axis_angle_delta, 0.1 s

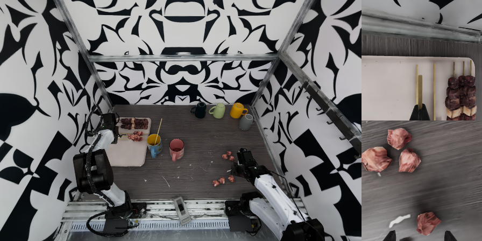R 190 -299 51, 41 -8 -91, -19 -98 0, 52. L 385 446 112, 41 40 -82, 90 -3 44, 3. Camera -128 41 909, 62 -2 -78, -2 -100 1

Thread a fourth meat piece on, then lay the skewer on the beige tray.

right position: -0.1 -0.2 -0.5; rotation: -0.60 0.79 0.10 0.9; gripper: 5.2
left position: 0.0 0.1 -3.8; rotation: -0.28 0.88 -0.38 1.6; gripper: 0.0
